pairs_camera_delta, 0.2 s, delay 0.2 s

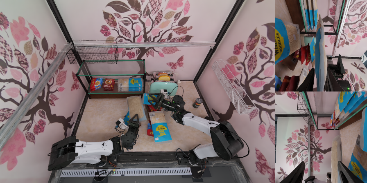R 88 46 771, -88 -36 31, 1 64 77, 67. L -7 169 733, 25 -71 66, -1 -68 -73, 24. Camera 883, -1 -64 -77

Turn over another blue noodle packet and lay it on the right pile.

R: grip=-1 | L: position x=+5 y=-50 z=-5 rotation rx=+3.0 ry=+8.2 rz=+9.9 grip=-3
